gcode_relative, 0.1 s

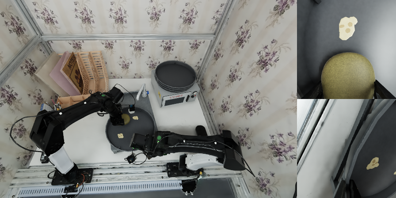R 106 -84 111, 35 21 -91, 77 49 41, 5. L 283 48 109, 9 -29 -95, -98 -18 -3, 68. Camera -151 -71 844, 62 -6 -78, -7 -100 2

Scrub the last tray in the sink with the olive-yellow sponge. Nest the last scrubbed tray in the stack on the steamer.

T1 G91 G1 X0.0 Y0.0 Z0.0 A0.0 B0.0 C0.0 S0.0
T2 G91 G1 X-9.5 Y-9.2 Z-0.3 A-1.3 B1.0 C0.1 S27.5
